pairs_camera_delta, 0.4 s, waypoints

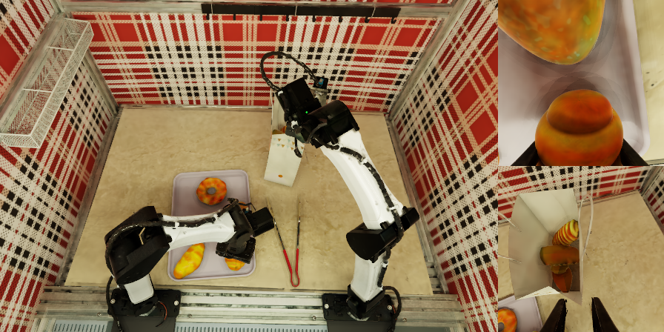R 159 -109 802, 21 -18 96, 95 26 -15, 22. L -40 269 934, -4 54 84, 96 26 -12, 56. Camera 970, 1 -53 -85

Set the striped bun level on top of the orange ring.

R: position x=+0 y=+0 z=+0 grip=+1 | L: position x=-26 y=-81 z=-7 rotation rx=+0.4 ry=-5.5 rz=-10.5 grip=-5
